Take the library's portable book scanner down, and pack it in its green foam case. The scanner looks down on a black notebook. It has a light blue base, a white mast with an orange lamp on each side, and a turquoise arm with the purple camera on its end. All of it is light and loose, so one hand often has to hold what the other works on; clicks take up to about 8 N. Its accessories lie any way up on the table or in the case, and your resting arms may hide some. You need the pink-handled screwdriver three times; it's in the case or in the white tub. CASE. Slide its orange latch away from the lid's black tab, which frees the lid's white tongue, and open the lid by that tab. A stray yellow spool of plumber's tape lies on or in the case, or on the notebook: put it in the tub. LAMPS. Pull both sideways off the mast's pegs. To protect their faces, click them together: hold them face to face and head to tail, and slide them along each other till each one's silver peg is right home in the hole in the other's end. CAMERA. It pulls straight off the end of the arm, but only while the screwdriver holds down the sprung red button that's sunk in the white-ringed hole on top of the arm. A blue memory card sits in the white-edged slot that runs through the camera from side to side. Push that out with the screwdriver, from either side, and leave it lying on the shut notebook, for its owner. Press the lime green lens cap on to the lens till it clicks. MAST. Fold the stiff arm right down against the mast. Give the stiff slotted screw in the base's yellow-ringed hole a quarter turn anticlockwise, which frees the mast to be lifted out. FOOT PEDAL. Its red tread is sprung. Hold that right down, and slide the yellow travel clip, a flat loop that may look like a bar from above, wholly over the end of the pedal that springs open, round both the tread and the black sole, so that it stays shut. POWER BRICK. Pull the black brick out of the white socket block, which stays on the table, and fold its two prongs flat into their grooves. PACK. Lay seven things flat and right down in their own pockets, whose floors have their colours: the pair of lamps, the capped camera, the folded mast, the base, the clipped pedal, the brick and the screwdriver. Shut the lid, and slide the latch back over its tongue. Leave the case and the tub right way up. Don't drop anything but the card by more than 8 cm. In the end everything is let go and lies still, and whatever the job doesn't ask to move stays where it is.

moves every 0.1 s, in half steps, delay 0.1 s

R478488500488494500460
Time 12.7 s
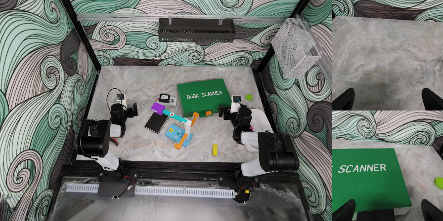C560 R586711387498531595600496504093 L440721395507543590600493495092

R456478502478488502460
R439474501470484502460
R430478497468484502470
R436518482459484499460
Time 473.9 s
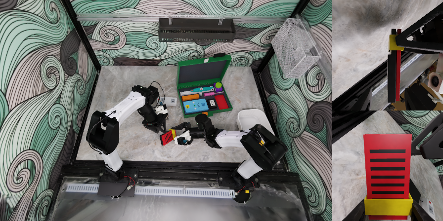C560 R505717344410541514482435574059 L490704341544579458577442472045

L427488512525506491500
R528490509498506500490 L448498504518506497500
R554482518496514501490 L475506497509508502500
R578478524494522499490 L488510492503508504500
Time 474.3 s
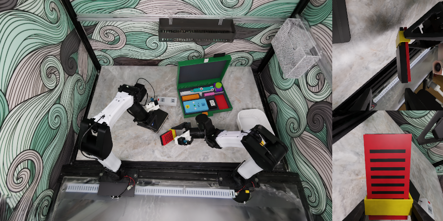C560 R506716344410540515483435574059 L482701344550580467573441466045

R565488522493520497490 L489510494501506504500
R566500516489518494490 L489510494501504504500
R572506517484520493490 L489510494501504506500
R585506517482524493490 L491508494
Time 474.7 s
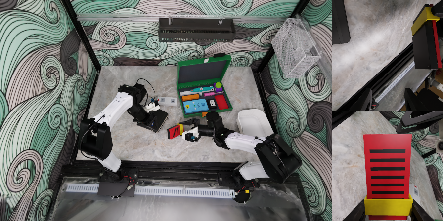C560 R517710348411538526493433574059 L481701343549580467572441464045

R566506514485518495490 L495502497
R563510511483518495490
R569516511479520496490
R583514517477524496490
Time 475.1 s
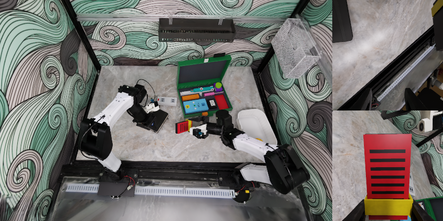C560 R528708352415539535502435576059 L480702343547582467573443463045

R590510522477530498490
R587512520473528499490
R576514516473526499490
R575514519472526501490
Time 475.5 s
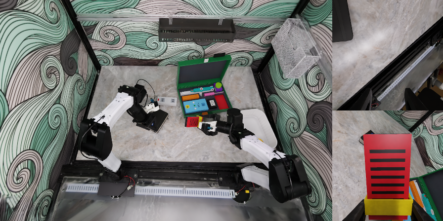C560 R542707357422542547516441579059 L480702343547582467573443463045

R576508525472528503490
R562500525478524504490
R562500529478528504490
R567506530475530507490
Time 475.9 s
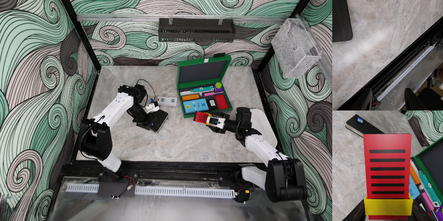C560 R554708361430546555529449581059 L480702343547582467573443463045

R553508525477524506490
R561512531473528507490
R561516533469530508490
R569518540465538507490
